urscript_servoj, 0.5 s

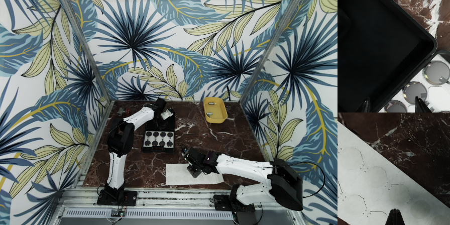R joints 59 75 41 -40 10 15, 158 -99 60, 28 14 -95, 67 -74 9, 0. L joints -25 118 96 -46 2 24, 438 99 83, 30 -18 -94, -74 -67 -11, 49. Camera -145 32 870, 66 2 -75, 4 -100 1
servoj([1.0247, 1.3123, 0.7181, -0.6917, 0.1795, 0.2640]) # right
rq_move(255) # right
servoj([-0.4286, 2.0628, 1.6756, -0.8064, 0.0268, 0.4141]) # left
rq_move(120) # left

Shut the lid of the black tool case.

servoj([1.4058, 1.7906, 0.9162, -0.1840, 0.8955, -0.3104]) # right
servoj([-0.2570, 2.3799, 2.1153, -0.7603, -0.1314, -0.2081]) # left
